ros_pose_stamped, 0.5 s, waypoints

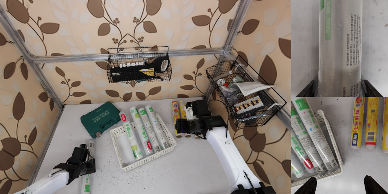R 348 -261 215, 49 21 -85, -1 -97 -25, 74. L 265 263 19, 42 4 -91, 10 -99 0, 66. Camera -55 -57 869, 70 -3 -72, -7 -100 -2
right_pose: {position: {x: 0.3479, y: -0.2606, z: 0.2147}, orientation: {x: -0.961, y: 0.035, z: -0.249, w: 0.119}}
right_gripper: {position: 0.0738}
left_pose: {position: {x: 0.2647, y: 0.2631, z: 0.0190}, orientation: {x: -0.976, y: -0.049, z: -0.213, w: 0.011}}
left_gripper: {position: 0.0659}

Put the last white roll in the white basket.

right_pose: {position: {x: 0.3478, y: -0.2600, z: 0.2150}, orientation: {x: -0.961, y: 0.035, z: -0.247, w: 0.119}}
right_gripper: {position: 0.0749}
left_pose: {position: {x: 0.2641, y: 0.2631, z: 0.0219}, orientation: {x: -0.977, y: -0.050, z: -0.209, w: 0.010}}
left_gripper: {position: 0.0348}
